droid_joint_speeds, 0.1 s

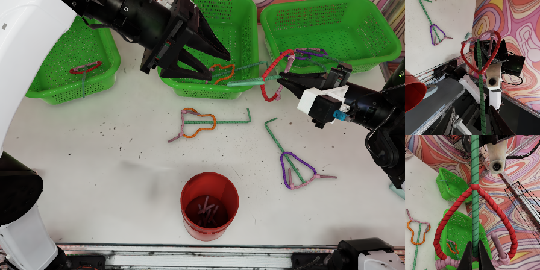R joints 5 60 42 6 -55 -63, 294 -146 297, 49 86 -9, 55 -23 80, 7. L joints -32 110 134 -86 52 -50, 266 -14 366, -15 -83 -54, 17 -56 81, 38. Camera -16 15 690, 45 -3 -89, -1 -100 3

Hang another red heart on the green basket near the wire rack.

[-0.01, 0.02, 0.00, 0.01, -0.02, -0.02, 0.94, -0.05, 0.21, 0.30, -0.14, 0.09, -0.06, 0.58]
